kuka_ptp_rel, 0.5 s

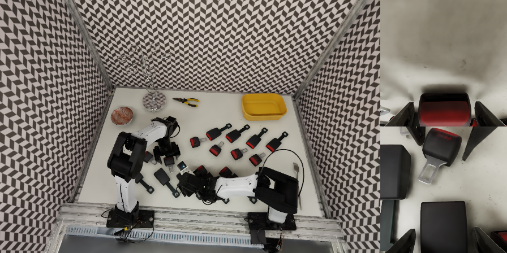R joints 73 103 50 -1 19 25, 174 71 20, 47 42 -77, 66 -75 -1, 72. L joints -23 112 74 -62 10 -38, 273 158 19, -24 -9 -97, 28 -96 1, 72. Camera -117 49 971, 53 0 -85, 1 -100 0

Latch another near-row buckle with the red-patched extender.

R: PTP_REL {A1 0.15, A2 0.04, A3 -0.03, A4 0.08, A5 0.40, A6 -0.03}
R: GRIP(33.9)
L: PTP_REL {A1 -0.05, A2 -0.86, A3 -0.19, A4 -0.31, A5 0.41, A6 -2.26}
L: GRIP(33.8)
